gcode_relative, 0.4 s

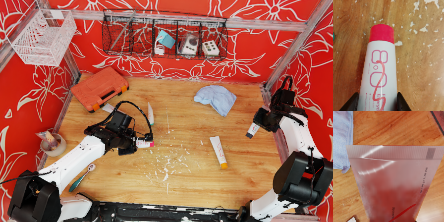R 395 -391 136, 43 0 -90, -44 -87 -20, 33. L 269 157 97, 32 -32 -89, -95 -18 -27, 40. Camera -85 25 883, 56 1 -83, 5 -100 3

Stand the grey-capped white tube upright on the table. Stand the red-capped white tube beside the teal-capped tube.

T1 G91 G1 X13.4 Y20.8 Z11.8 A-4.7 B-13.0 C3.4 S4.9
T2 G91 G1 X33.2 Y-28.0 Z11.8 A14.0 B-2.5 C-9.7 S4.7
